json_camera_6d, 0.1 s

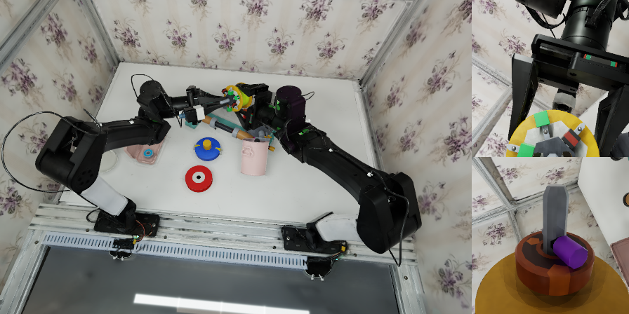R 11 -171 745, -71 -50 50, -10 77 63, 74. L -41 -158 723, 99 -9 -5, 11 89 44, 10. Camera 839, 2 -50 -87
{"right": {"position": [0.011, -0.171, 0.745], "rotation": [0.698, -0.402, 0.593, -0.097, 0.767, 0.634], "gripper": 0.074}, "left": {"position": [-0.041, -0.158, 0.723], "rotation": [-0.008, 0.443, -0.897, 0.105, 0.892, 0.439], "gripper": 0.010}}

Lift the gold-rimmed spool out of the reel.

{"right": {"position": [0.012, -0.173, 0.748], "rotation": [0.712, -0.375, 0.593, -0.113, 0.773, 0.624], "gripper": 0.075}, "left": {"position": [-0.041, -0.158, 0.723], "rotation": [-0.010, 0.443, -0.896, 0.105, 0.892, 0.440], "gripper": 0.000}}
